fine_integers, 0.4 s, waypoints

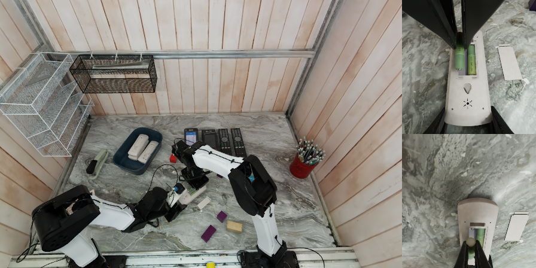R 285 -41 47, 1 4 -100, -78 -63 -3, 9. L 228 17 13, 48 -61 -63, -79 -61 0, 49. Camera -138 -68 891, 64 -1 -77, -2 -100 -1
28519,-4113,4684,-27991,13330,207,926,22821,1726,1314,22768,-11211,10910,4852

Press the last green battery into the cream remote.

28117,-4252,3626,-28262,13319,802,212,22743,1680,1323,22799,-11179,10918,4167
